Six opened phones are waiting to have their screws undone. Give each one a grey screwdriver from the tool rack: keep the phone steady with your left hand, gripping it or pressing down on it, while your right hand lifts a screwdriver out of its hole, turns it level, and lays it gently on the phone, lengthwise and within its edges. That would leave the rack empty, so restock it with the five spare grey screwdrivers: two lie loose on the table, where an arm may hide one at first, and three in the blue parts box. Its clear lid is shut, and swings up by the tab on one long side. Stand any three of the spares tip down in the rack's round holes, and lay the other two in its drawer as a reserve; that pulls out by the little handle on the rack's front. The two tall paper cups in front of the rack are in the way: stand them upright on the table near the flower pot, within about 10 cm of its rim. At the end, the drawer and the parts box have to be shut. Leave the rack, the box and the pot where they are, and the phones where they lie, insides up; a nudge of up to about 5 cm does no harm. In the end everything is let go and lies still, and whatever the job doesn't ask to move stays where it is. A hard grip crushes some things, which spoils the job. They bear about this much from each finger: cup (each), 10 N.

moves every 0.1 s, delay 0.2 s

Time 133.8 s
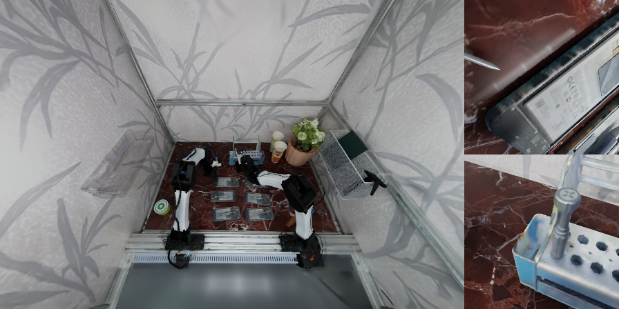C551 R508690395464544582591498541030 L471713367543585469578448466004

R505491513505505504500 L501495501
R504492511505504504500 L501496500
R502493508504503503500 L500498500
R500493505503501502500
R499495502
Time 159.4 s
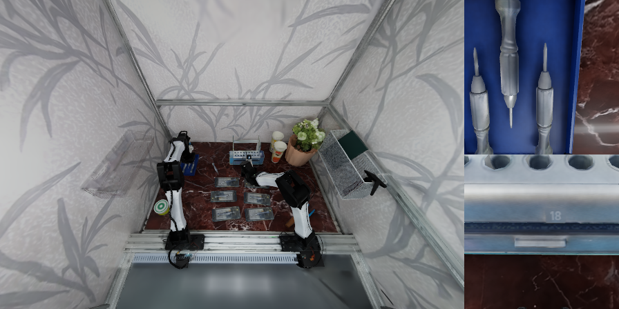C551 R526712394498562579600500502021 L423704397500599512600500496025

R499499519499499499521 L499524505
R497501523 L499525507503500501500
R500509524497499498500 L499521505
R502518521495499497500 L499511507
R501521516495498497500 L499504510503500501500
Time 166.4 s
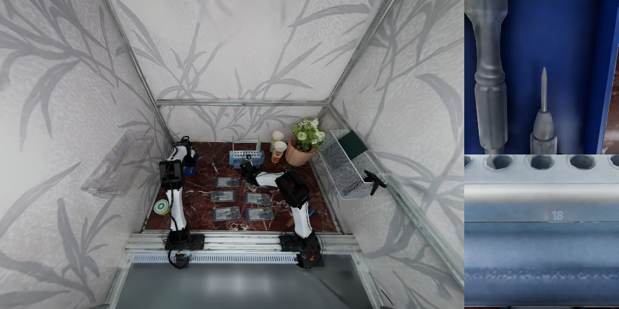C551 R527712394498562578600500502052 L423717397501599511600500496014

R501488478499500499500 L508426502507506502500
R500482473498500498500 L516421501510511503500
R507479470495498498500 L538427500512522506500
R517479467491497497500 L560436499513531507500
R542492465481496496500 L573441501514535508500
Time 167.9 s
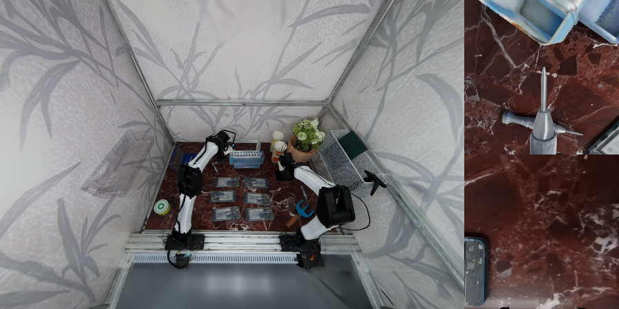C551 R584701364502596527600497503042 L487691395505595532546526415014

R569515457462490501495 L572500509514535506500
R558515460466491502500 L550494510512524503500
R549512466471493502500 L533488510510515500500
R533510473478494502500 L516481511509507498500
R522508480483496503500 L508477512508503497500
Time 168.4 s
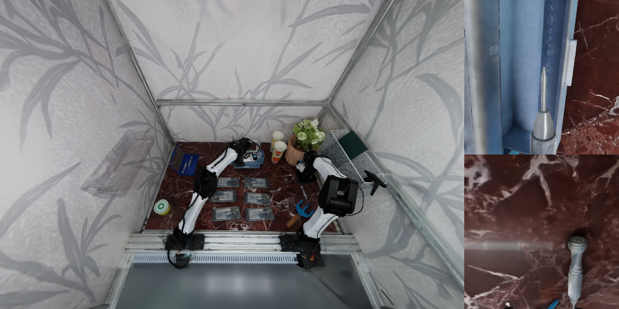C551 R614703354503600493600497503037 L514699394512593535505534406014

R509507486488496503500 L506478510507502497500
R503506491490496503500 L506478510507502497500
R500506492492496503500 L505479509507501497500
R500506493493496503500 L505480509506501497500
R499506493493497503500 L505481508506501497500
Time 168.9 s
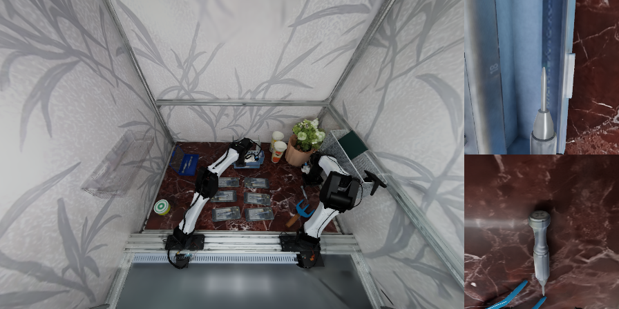C551 R619704351504599484600497505037 L515699395512592536503536407014

R499506494493497504500 L504483506505501497500
R499506495494498503500 L502491503502500498500
R500503496496498502500 L500493501
R499500497 L500493500
L500495499
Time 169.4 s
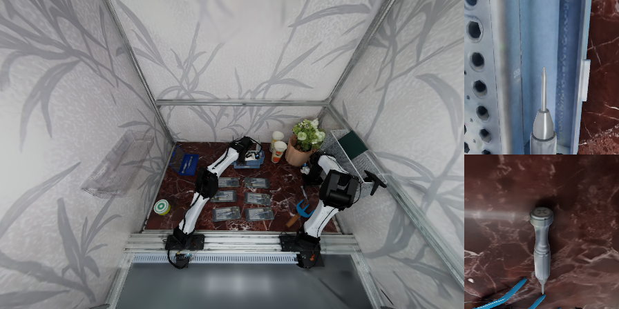C551 R619706349502598478600500508037 L517695397514590540503540409014

L499496499
L499496499
L499496499
L499496499
L499497499
L499497500
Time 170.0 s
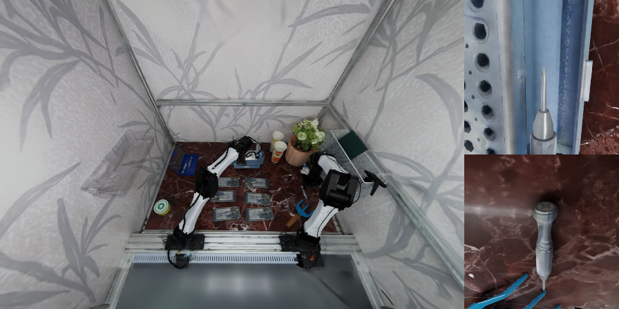C551 R619705349502597478600500509037 L516695397514590540503540409014

L499497500
L499497500
L499497500
L499497500
L500497500
hold
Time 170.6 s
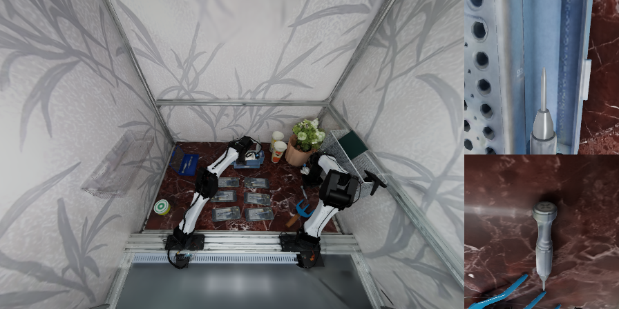C551 R619705349502597478600500509037 L516694397514590540503540408014

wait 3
R501507502502500500500 L499508501499500501500
R502513503503500499500 L499514501497501502500
R502523500 L500524503496501504500
R501530496 L501534505494500505500
R500529493500500500500 L501543506493500505500
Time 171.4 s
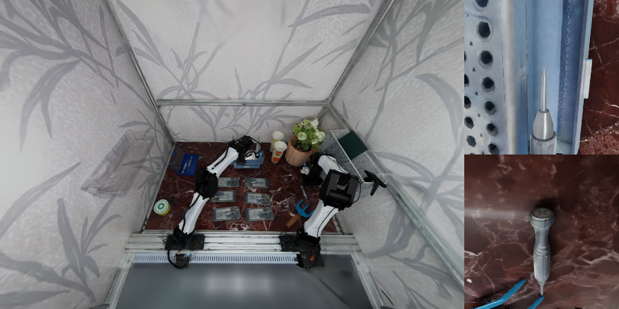C551 R619707350502598479600499509037 L516692397515590541504541409014

R499524493499500501500 L499551503491501506500
R500516496 L496545498492501506500
R500509498 L497533499494501505500
R500506498 L498526499496501504500
R499505497 L498526499496501503500
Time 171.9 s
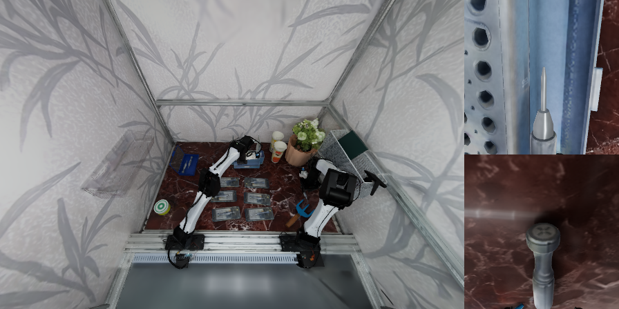C551 R619714348502598478600500508037 L517697399514591539504539408014

R499505496 L498528498495501504500
R498505496 L498529498495501504500
R499508496 L499530501496501503500
R500511498501499500500 L500527503497501502500
R501513499 L501520505
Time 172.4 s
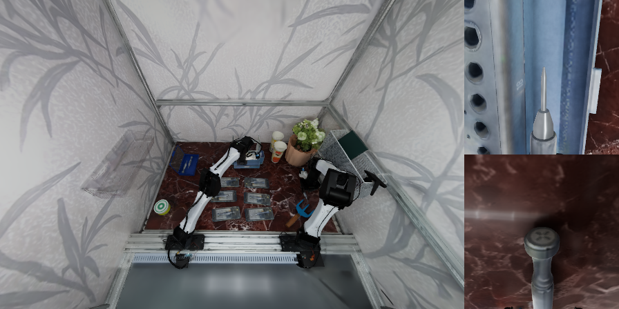C551 R619716347502598478600500508037 L517701399512592537503537407014

R501514499 L503517507
R501511499500500500500 L503515507
R500510499 L504515507
R500506499 L503510505
R500503499 L502508503
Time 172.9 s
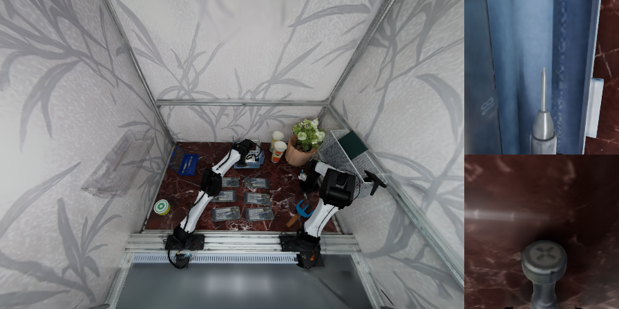C551 R619720346502598478600500508037 L517708400511593536502535407014

R500501500500500500495 L501507502
R500501500500500500495 L501506501
R500501499500500500490 L501504501
R500501499500500500490 L501505501
R499501499500500500490 L501505501
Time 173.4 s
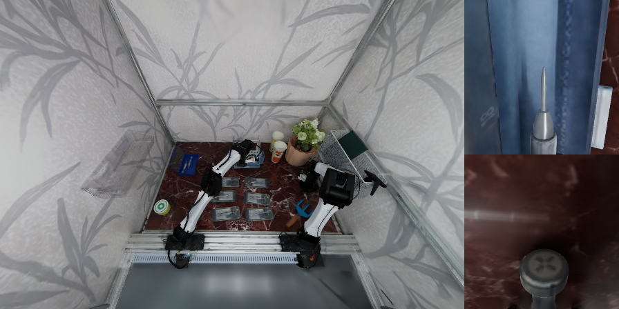C551 R619721346502598479600500508030 L517708401511593536502536407014

R499500499500500500490 L501505500
R500500499500500500490 L501504499
R500500499500500500491
R500500500500500500493
R500500500500500500495
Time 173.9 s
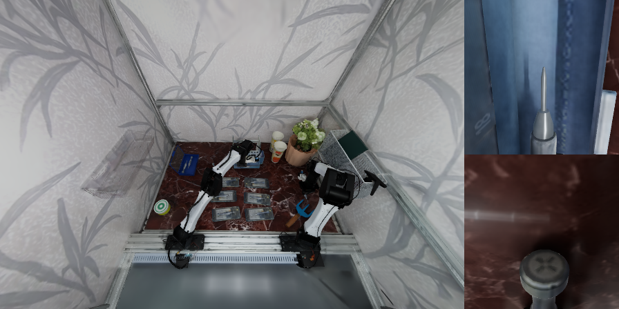C551 R619721346502598479600500508014 L517710402511593536502536407014

R500500500500500500495
R500500500500500500505
hold
hold
hold
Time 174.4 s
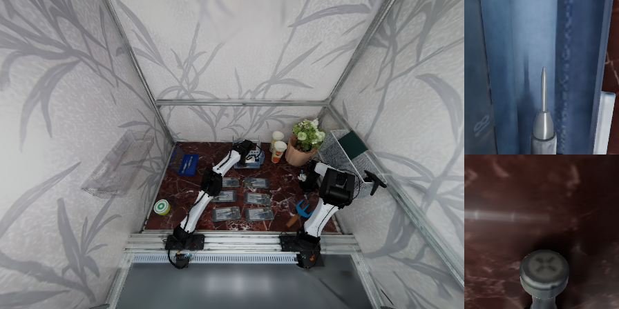C551 R619721346502598479600500508014 L518710401511593536502536407014

R500483503501500499500 L500499500500500501514
R501466506503500499500 L500499500500500501508
R501454509504500499500 L500484498501500499500
R500445513505501499500 L499468496503500499500
R490447519512501500500 L498459494504500498500
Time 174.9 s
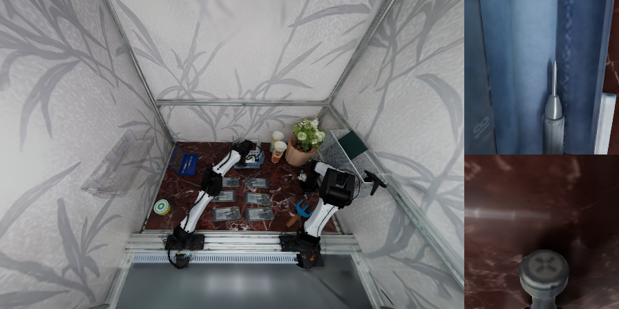C551 R620716348502598479600500508014 L518710401511593535502535407022

R478452523516501501500 L498450492505500497500
R459459529526502504500 L497440493508498495500
R444462539534502506500 L498436494510497493500
R434461546542502508500 L482443496509490492500
R432457556547502508500 L468451499508483491500
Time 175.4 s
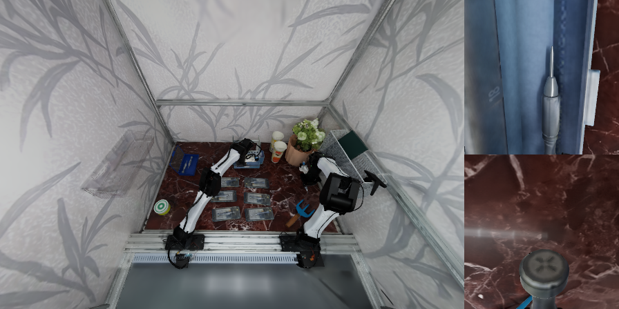C551 R611703355502600499600499509014 L516702399512592537503537407022

R432452563551502509500 L445463501505474492500
R432446566553502510500 L426470506504467492500
R433442566555503511500 L421474508504465493500
R433436566557503511500 L425476506504467494500
R433438566556503511500 L432478505504469494500
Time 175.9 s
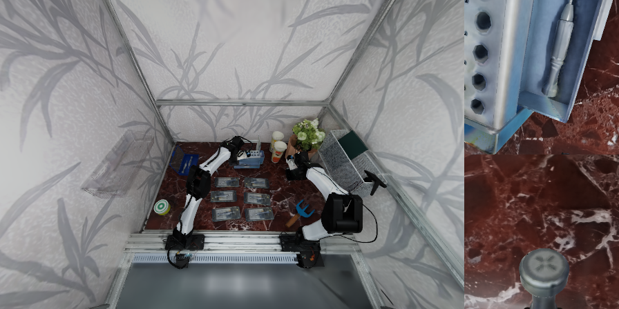C551 R583694369493588547599501514014 L494696395506592538530534411022

R434438565555503511500 L435481502504469494500
R438437561553503511500 L430484501503468494500
R442439555551503511500 L424486501503466495500
R452443545544503511500 L419488501503464495500
R461445537538503511500 L415491500502462495500
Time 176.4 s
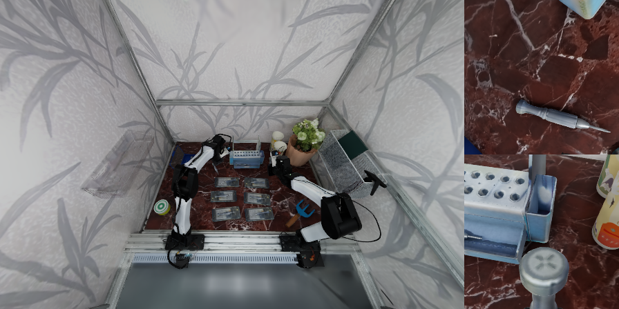C551 R554687387483551584598498521014 L462697395495594534567529432022

R473452527530503510500 L411501498500461496500
R481460520523503508500 L408510496497460497500
R489463514517502507500 L410514494496462497500
R493465511514502506500 L414518493495464497500
R495466509512502506500 L436513496496473498500
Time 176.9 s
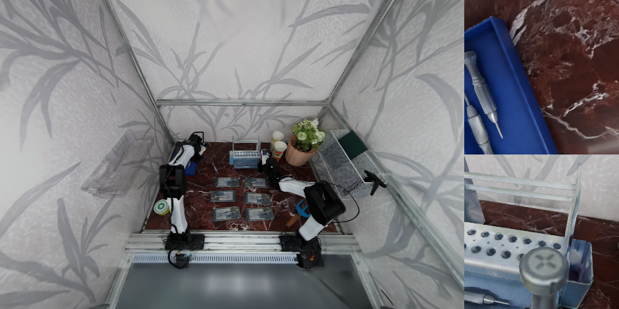C551 R546683393482534592598497520014 L425701395485595526593522472022

R495468508511501505500 L456504499499481500500
R495470507511501505500 L480496500500490501500
R494470507511501505500 L494494501500495501500
R495472507510501505500 L499494501
R496477506508500504500 L499496500
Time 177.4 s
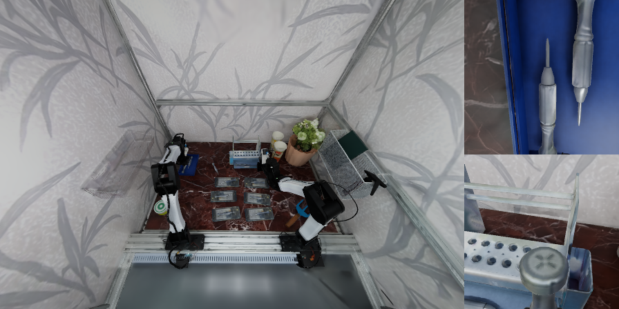C551 R546681394482530594598498519014 L410704394482596520598520491022

R498484504505500503500 L499497499
R499492502 L499497499
R500498500 L499497500
L499497500
hold
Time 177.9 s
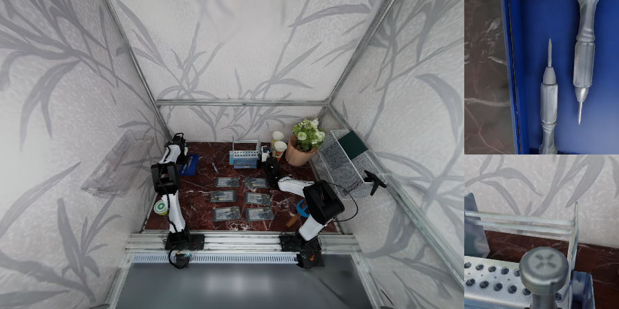C551 R544675396482522596598500519014 L410704395482596520598520492022

hold
hold
hold
hold
hold
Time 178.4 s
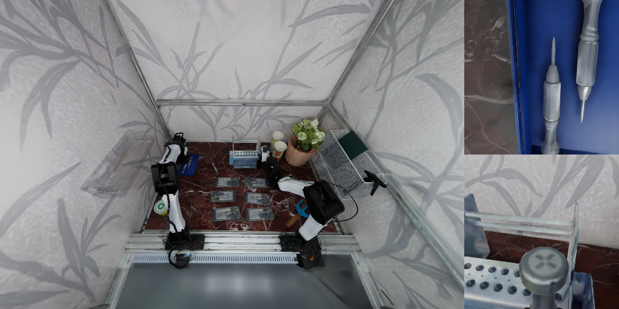C551 R544675396482522596598500519014 L410703394481596519598521493022

hold
R499501506 L499509504502501500500
R497501512499500499500 L499518508
R493500525 L499527507
R490505535497499498500 L499535503499501500500
R491510539496499498500 L500527500
R494512537496500498500 L500515501
R496519527496499498500 L499505501
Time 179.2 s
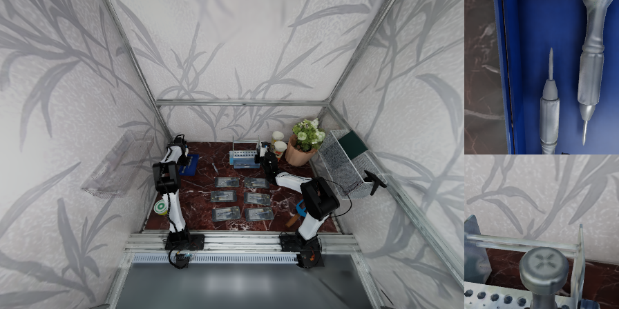C551 R541670406482519597598501518014 L409711396481596519598521493022

R496526517497499498500 L500502500
R498535508496499498500 L500503499
R499537504496499498500 L500502498
R500526503498499498500 L499503501
R501518501 L498506503
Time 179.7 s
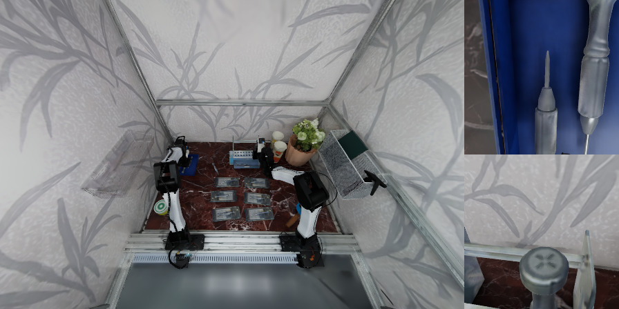C551 R540676413482522596598501518014 L409713396481596519598521493022

R501514500 L497509504
R501514500 L497512503
R502516499 L497515501
R502516499497499498500 L498516499
R502516499497499498500 L498512498
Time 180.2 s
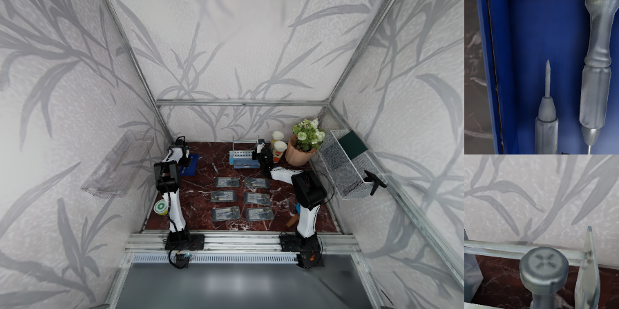C551 R539676413482520596598501518014 L409715398481596521597521492022

R501512500 L498509499
R500507499 L498506499499500500495
R500502499 L499506499499500500495
L499506498498500499490
L499506498498500499491
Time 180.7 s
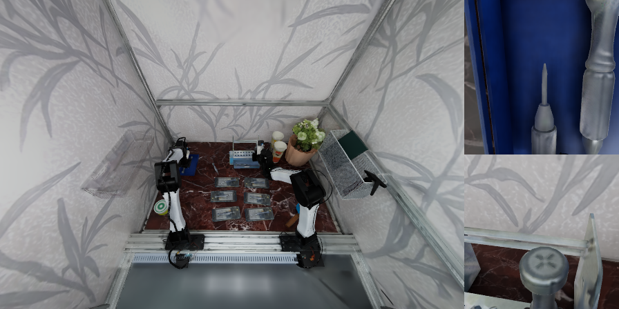C551 R540681413482523596598500519014 L409716398480596522597522492018

L499505498498500499493
L500505498498500499495
L500505498498500499495
L501505498498500499505
L501505498
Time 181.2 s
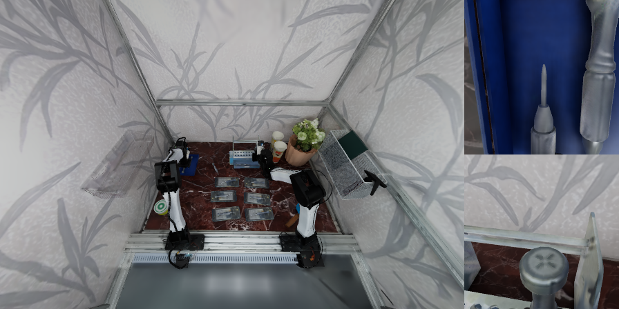C551 R540681413482523596598500519014 L409716398480596521597522492013

L501505498
L501505498
L501505498
L501505497
L501505497
L501505497
R501501501 L501505498
R502504501 L500505497
R503505501 L500505497
R502505501 L500505497
R501504501 L500505497
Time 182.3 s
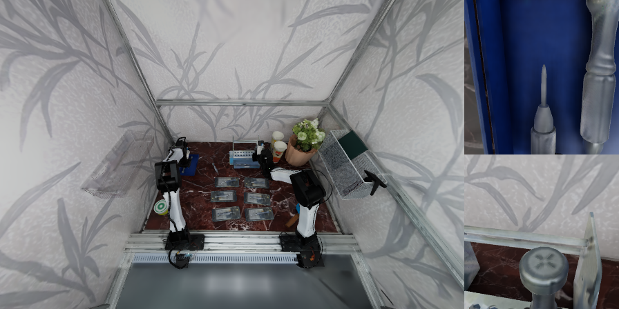C551 R541681413482523596598500519014 L409716398481596521597522492013

R499503501 L500505497
R499504501 L500505497
R499504501 L500505497
R499504500 L500505497
R499507500 L500505497
R499511500 L500505497
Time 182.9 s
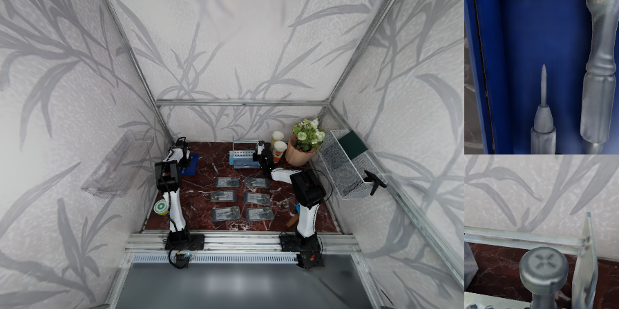C551 R541681413482522596598500519014 L409716398481596521597522492013

R500512501 L500505497
R500512500 L500505497
R500510500 L500505497
R500508500 L500505497
R499509501 L500505497
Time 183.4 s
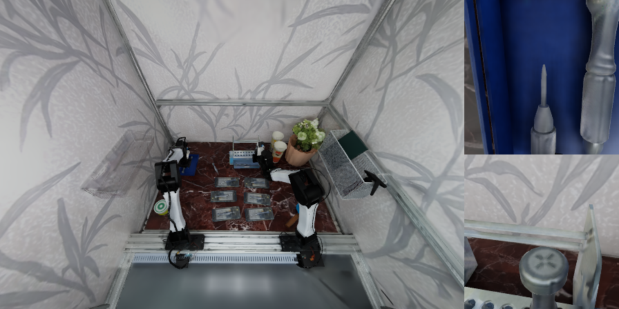C551 R541684413482523596598500519014 L409716398481596521597522492013

R499510501 L500505497
R499510501 L500505497
R500511501 L500505497
R500510501 L500505497
R500509501 L500505497
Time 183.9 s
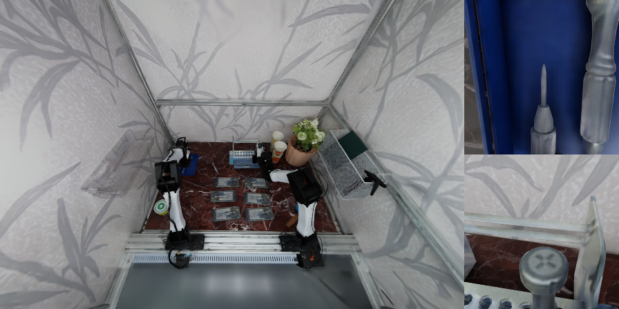C551 R541687413482523596598500519014 L409716398481596521597522492013

R500510501 L500505497
R500511501 L500505497
R500510501 L500505497
R500511501 L500505497
R500510501 L500505497
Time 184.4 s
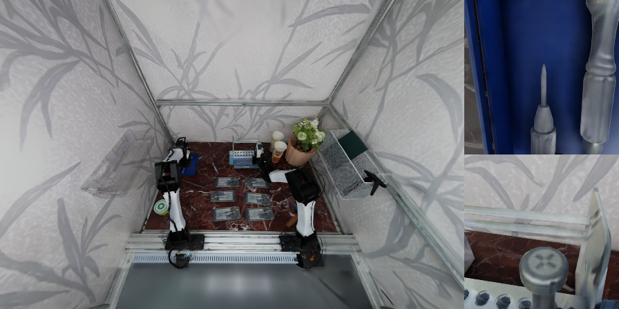C551 R541690414482523596598500519014 L409716398481596521597522492013

R500509500 L500505497
R500506500 L500505497
R500504500 L500505497
R500502501 L500505497
R500503501 L500505497
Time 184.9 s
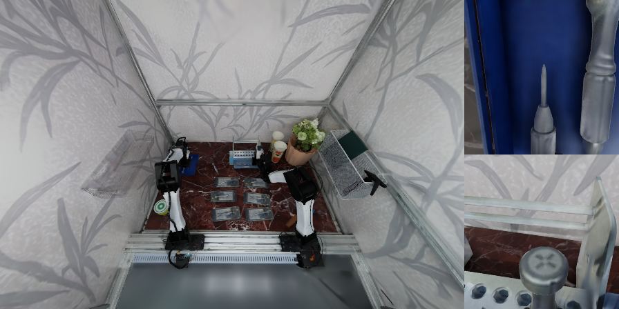C551 R541692414482523596598500519014 L409716398481596521597522492013

R500503500 L500505497
R500503500 L500505498
L500505497
L500505497
L500505497
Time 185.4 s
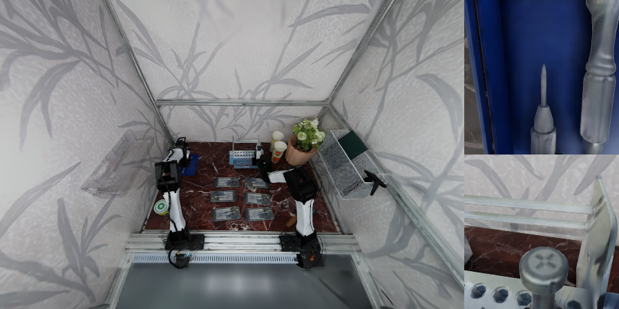C551 R541693414482523596598500519014 L409716398481596521597522492013

L500505498
L500505497
R500500500500500500517 L501483498501500500500
R500500500500500500517 L502462498502499500500
R502490494502500501511 L504448496503500501500
R503481487503501502500 L505435497505500501500
R505478475503500502500 L515432496507504502500
R505469468504500502500 L525428495509508503500
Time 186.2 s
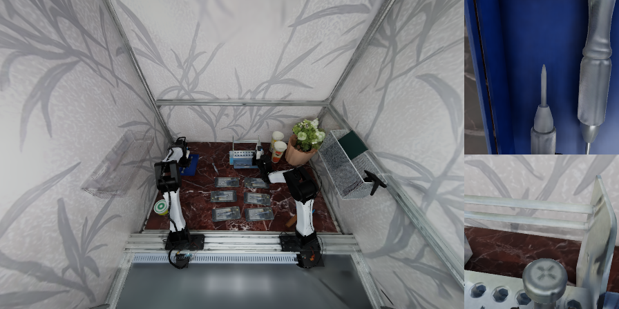C551 R541694412482524595598499519030 L409713396481597516597520491013

R512462464505501503500 L549434496512517504500
R518464462504501503500 L567444496514524505500
R539475466501504502495 L576456492513528506500
R559484472498506501495 L575460495514528506500
R574493478495508500492 L566461499515526505500
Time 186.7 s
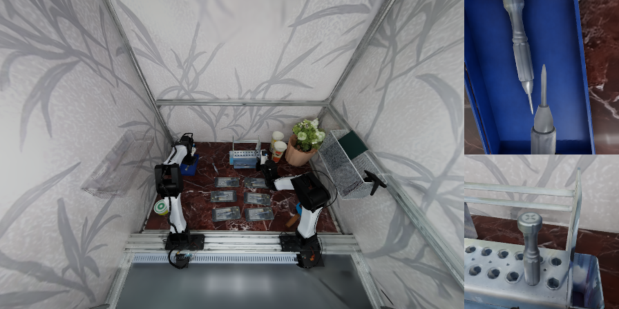C551 R548689397482524595598499519028 L429700391484596524593523470013

R580500479493508499494 L559460502515523504500
R570504478492506499493 L559460505516523504500
R561507478491505499495 L562462507516524504500
R543506483492503499500 L571467510516526504500
R529505487494502500500 L577470513516528504500
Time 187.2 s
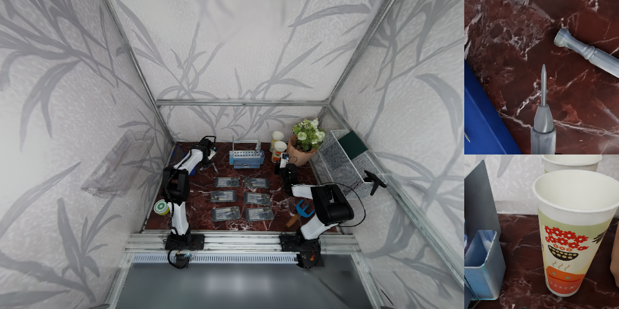C551 R582688390498530595600500502017 L457697389490593535575530441013

R511503491496499500500 L582471516516529503500
R502502493497498500500 L586472519516531503500
R496499495498498500500 L590477519515532503500
R498497496 L593478517514533504500
R498496496 L591480517513532503500
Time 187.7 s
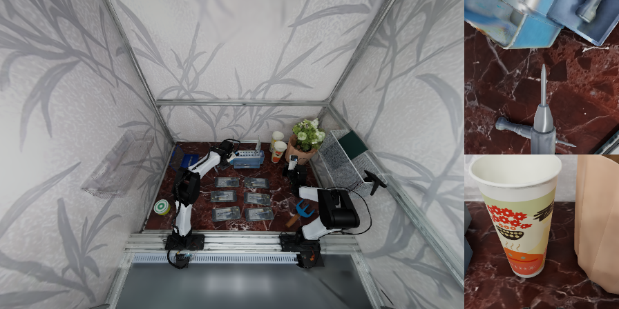C551 R590690387501534594600500500016 L491696390502589545543539419013

R498496496 L587482516512530503500
R498497497 L567483512510523502500
R498499498 L550484508508518501500
R499502499 L530483505505511500500
R500502499 L521481505505507498500
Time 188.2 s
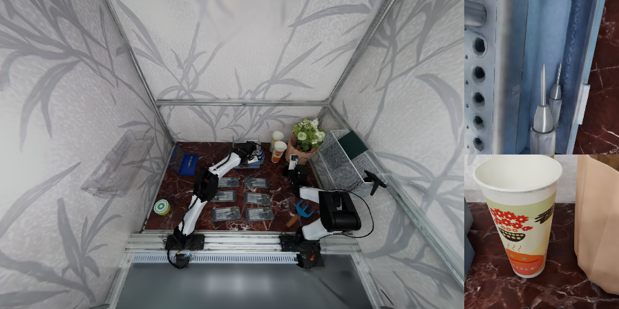C551 R590689387500534594600500500016 L524698395515586549509549413013

L512479504504503497500
L508479502504502496500
L506478503504501496500
L506478503504501496500
L506478503504500496500
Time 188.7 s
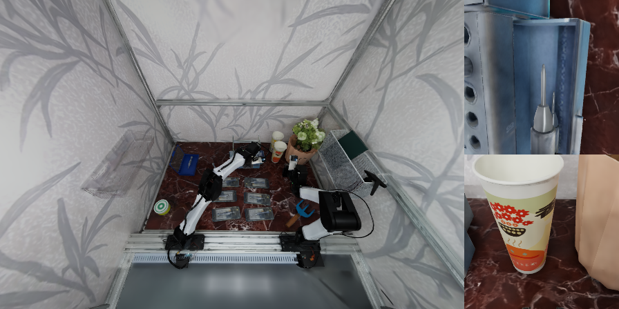C551 R590689386500535594600500500016 L527699396516586549504549413013

L506478504504500495500
L505480504504500495500
L503484502503500496500
L503484502503500497500
L502485502503500497500
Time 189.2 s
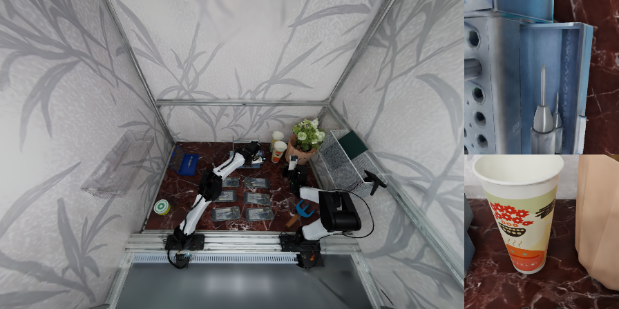C551 R590689386500535594600500500016 L528698396517585550504550413013

L502486502503500497500
L501486502503500498500
L501488500
L500494500
hold
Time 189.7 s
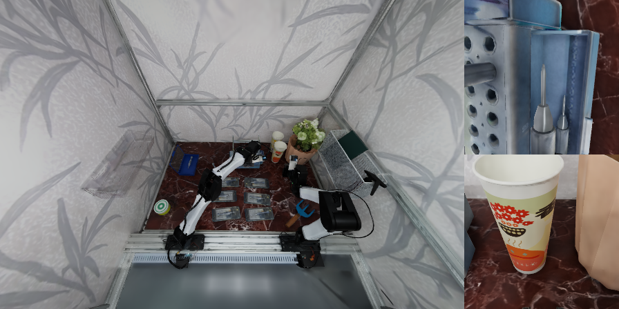C551 R590689386500535594600500500016 L529694397520583552505552415013

L499504499
L499504499
L499504499
L499504499
L499504499
L499504499
L499504499
L500503499
L500503499
L500502499
L500502499
L500509500498500501500
L500516500496500502500
L501525503495500503500
L502534506494500505500
L502536506494499505500
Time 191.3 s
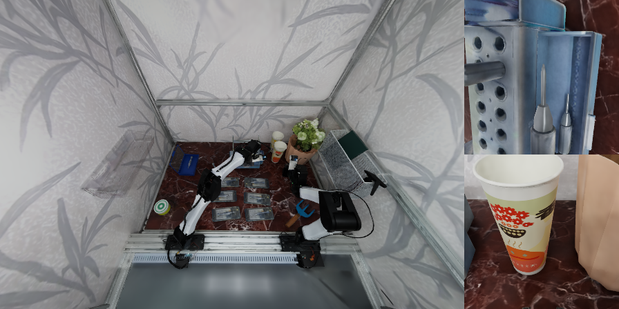C551 R590689386500535594600500500016 L529693397520583552505552415013

L500535504494499504500
L497525501495500504500
L497515501497500502500
L499510502
L499511502
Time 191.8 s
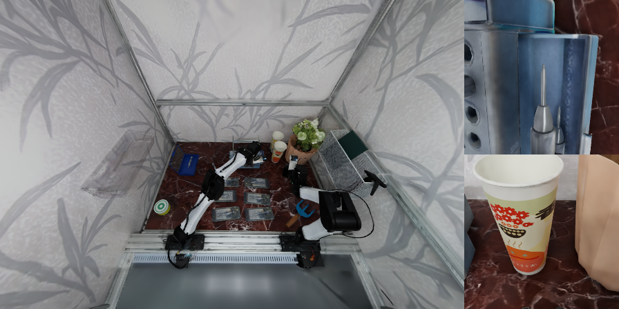C551 R590689386500535594600500500016 L530700398517586549503549413013

L499511502
L499511502
L501515503
L501518504
L502519505
